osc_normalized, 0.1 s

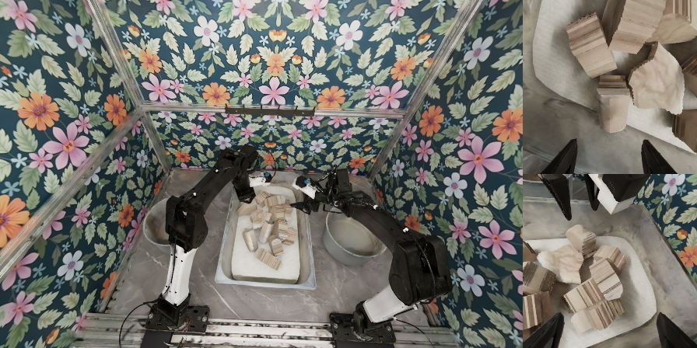R 390 -95 214, 39 75 -53, 92 -31 24, 79. L 407 106 179, 13 -13 -98, -93 -37 -8, 54. Camera -118 34 865, 69 2 -72, 4 -100 1

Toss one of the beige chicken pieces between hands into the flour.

[0.000, 0.000, 0.000, 0.000, 0.000, 0.000, -0.74, 0.009, -0.011, -0.059, 0.001, 0.006, 0.000, -0.18]
